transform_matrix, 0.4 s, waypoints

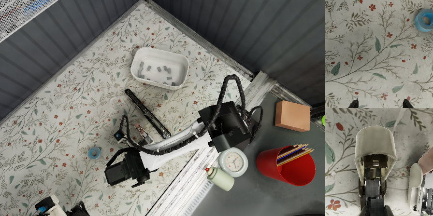R 229 26 39, 31 -12 -94, -8 -99 10, 12. L 245 295 129, 48 -10 -87, -21 -98 0, 47. Camera 139 -8 760, 18 -21 -96, -76 -65 0
right matrix: 0.948 -0.083 0.309 0.229 -0.047 -0.992 -0.120 0.026 0.316 0.100 -0.944 0.039; gripper: 0.012
left matrix: 0.851 -0.211 0.481 0.245 -0.185 -0.977 -0.102 0.295 0.491 -0.003 -0.871 0.129; gripper: 0.047

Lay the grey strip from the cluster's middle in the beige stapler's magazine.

right matrix: 0.947 -0.103 0.304 0.228 -0.067 -0.990 -0.126 0.033 0.313 0.098 -0.944 0.037; gripper: 0.008
left matrix: 0.852 -0.212 0.479 0.244 -0.184 -0.977 -0.105 0.295 0.491 0.001 -0.871 0.129; gripper: 0.048
